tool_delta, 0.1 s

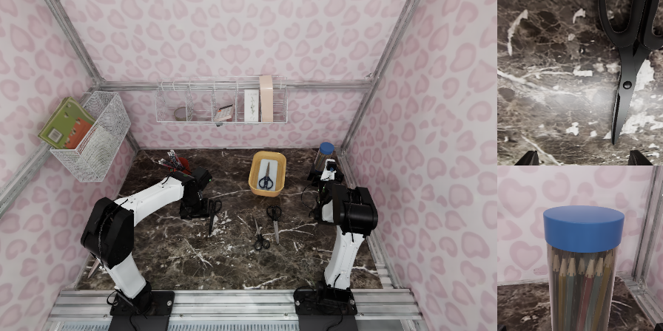R 326 748 610, 16 -1 99, 99 0 -16, 88. L -208 803 400, 0 100 1, 100 0 8, 56. Camera 885, -1 77 64, 100 1 0

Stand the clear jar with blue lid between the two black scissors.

R486500518500494500502 L500500500500500500501
